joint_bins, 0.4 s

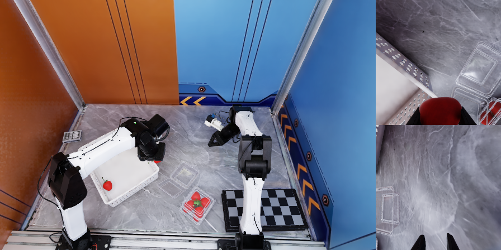R joints 1 134 113 -73 -40 -47, 438 -196 80, -6 63 -77, 72 -51 -47, 23. L joints -40 109 99 -69 0 -36, 311 45 146, 15 -13 -98, -8 -99 12, 38. Camera -141 -108 920, 64 3 -77, 3 -100 -1

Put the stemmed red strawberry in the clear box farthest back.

128 128 128 128 128 128 60 111 153 164 119 128 95 72
